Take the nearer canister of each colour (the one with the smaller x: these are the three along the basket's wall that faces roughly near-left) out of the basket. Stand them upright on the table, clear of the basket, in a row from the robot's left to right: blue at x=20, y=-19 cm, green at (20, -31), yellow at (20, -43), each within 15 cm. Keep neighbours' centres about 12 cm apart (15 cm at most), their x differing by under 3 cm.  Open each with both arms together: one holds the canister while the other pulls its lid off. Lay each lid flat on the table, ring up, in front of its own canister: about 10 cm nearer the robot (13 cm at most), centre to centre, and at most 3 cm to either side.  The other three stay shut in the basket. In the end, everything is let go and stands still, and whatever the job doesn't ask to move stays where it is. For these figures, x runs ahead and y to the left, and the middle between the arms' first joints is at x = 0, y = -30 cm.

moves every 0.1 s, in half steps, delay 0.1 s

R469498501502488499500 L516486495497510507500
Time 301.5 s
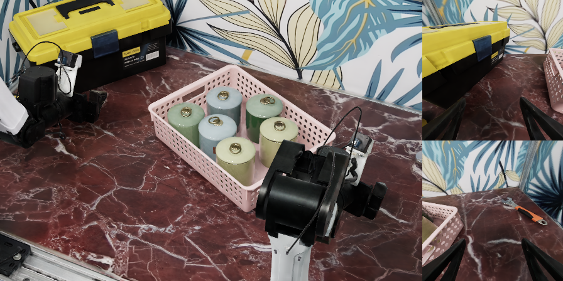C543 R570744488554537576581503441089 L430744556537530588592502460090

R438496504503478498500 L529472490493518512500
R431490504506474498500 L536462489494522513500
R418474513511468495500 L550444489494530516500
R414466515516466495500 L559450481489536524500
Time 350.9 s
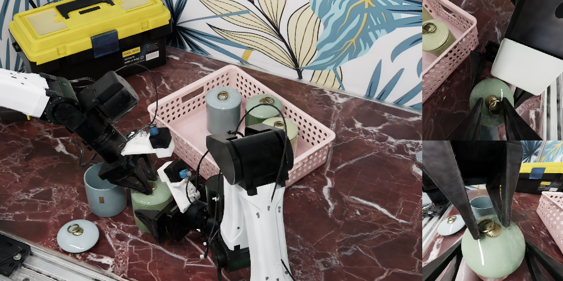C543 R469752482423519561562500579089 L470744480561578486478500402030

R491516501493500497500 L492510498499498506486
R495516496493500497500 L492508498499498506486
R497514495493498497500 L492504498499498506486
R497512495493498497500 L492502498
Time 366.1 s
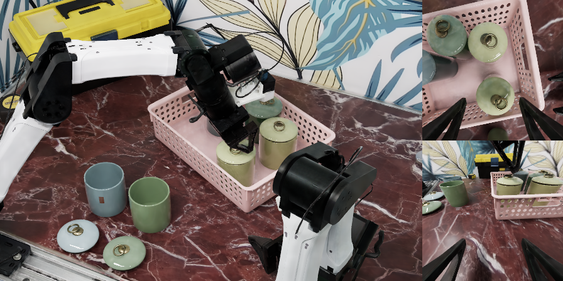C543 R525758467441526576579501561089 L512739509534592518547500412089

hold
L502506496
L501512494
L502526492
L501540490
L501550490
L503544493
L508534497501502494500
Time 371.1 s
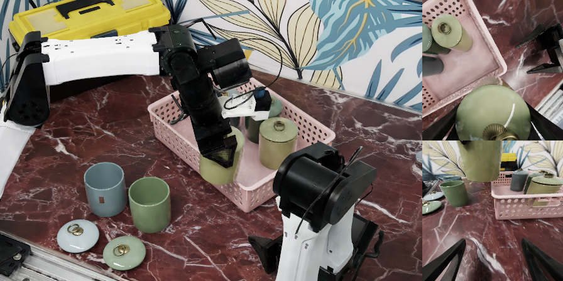C543 R525758467441526576579501561089 L503728486529595507517502402079

L497440426497518478490
L496444424497518478490
L489448417497520481490
L494474425495524482490
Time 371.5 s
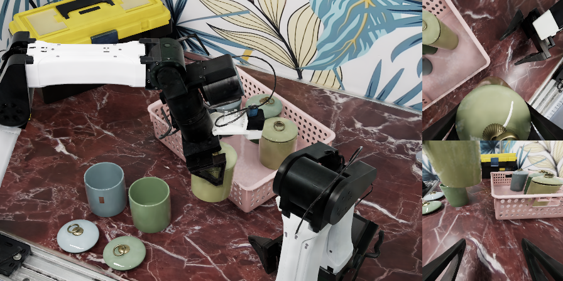C543 R525758467441526576579501561089 L499729473530595504506502400079

L502498437494526480490
L510498460494520480490
L522508479494520480490
L535510491495520477490
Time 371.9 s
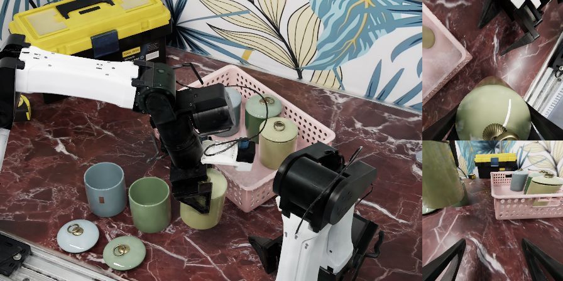C543 R525758467441526576579501561089 L495737466528596500495501400079

L540522495494522476490
L535534499493522478490
L534540501493522478490
L535520499494518480490
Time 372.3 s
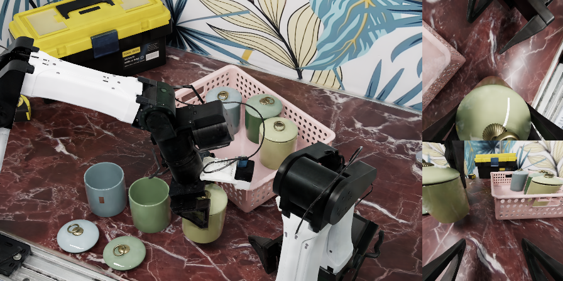C543 R525758467441526576579501561089 L496747466530595497487501401079

L536510496492514481490
L536504493494512483490
L531506492492508484490
L524510494492506488490
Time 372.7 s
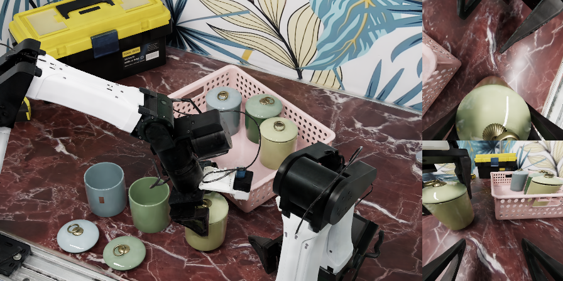C543 R525758467441526576579501561089 L497752467533594495481502402079

L522508493492504488490
L522504493492502488490
L517506494493502493490
L510508493492502495490
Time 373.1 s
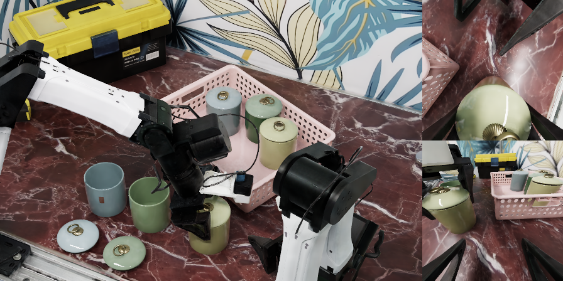C543 R525758467441527576579501561089 L498755466536593494479502402079

L500500500500500500490
hold
hold
hold
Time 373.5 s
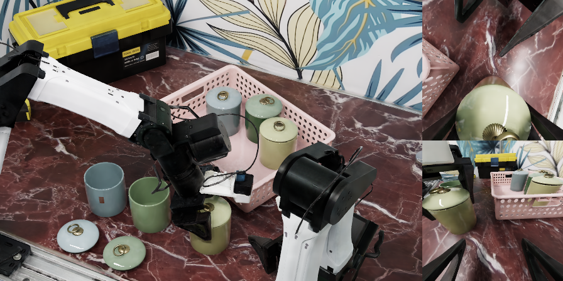C543 R525758467441527576579501561089 L498755466537593494479502402079

L498500501501500502514
L498500501501500502511
L498500501501500502510
hold
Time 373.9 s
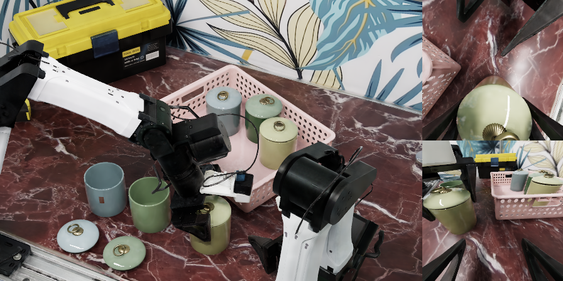C543 R525758467441527576579501561089 L498755467537593495480503402088

L499500496
L499500496
R481496496501494502500 L498480497492502488500
R463490491501488502500 L498460497489502476500
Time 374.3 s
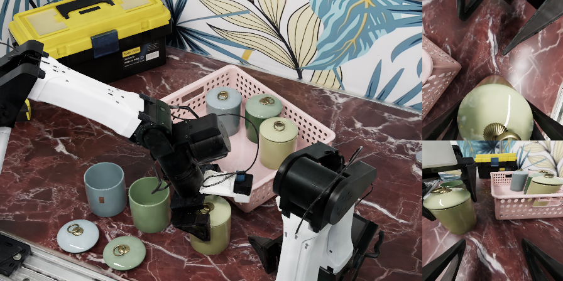C543 R525758467441527576579501561089 L498755467537593496480503402089

R445486486502482503500 L497438495486502464500
R435480485504478502500 L509410499485502452500
R435482485503478505500 L523410499487502454500
R442482488503480505500 L526428500489502462500
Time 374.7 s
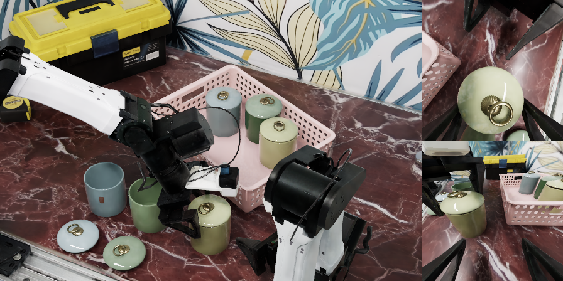C543 R517756465434526571574501568089 L494751467546589491480500402089

R454484492503484505500 L522450497491502472500
R462484494505488504500 L515468497494502480500
R471486495504490502500 L513470498495502484500
R475486498506490501500 L514468500496500486500
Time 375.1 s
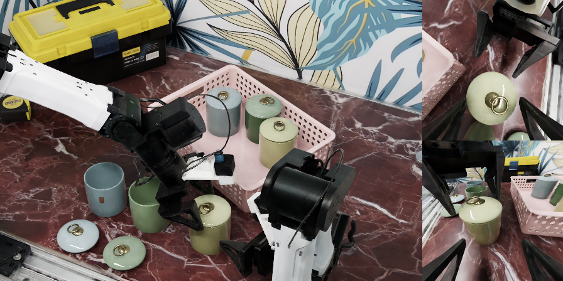C543 R510754463428524565568503574089 L495747467553584488479499402089

R478486500504492499500 L514468500497500485500
R480490499503492501500 L514468500498500487500
R486494497 L512468500498500487500
R487496499 L510474501498500489500
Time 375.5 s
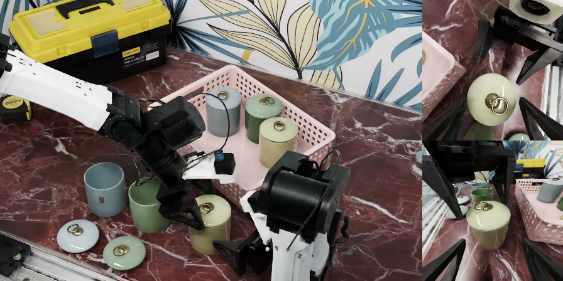C543 R507753463425522562564502577089 L496746467555583488479500402089

R483494497503496501500 L507482500497500492500
R484494498 L503494501
R491494501
R498496504 L499504498
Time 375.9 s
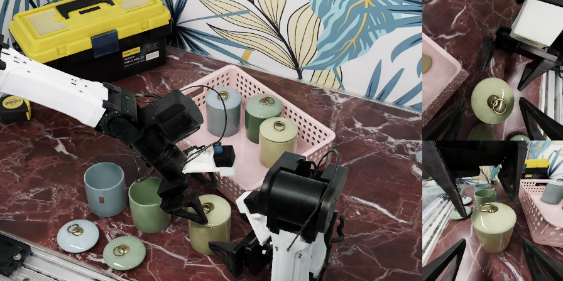C543 R505752462424522561563503578089 L497743467559580487479500402089

R498498504 L497504499
L498504501
hold
hold
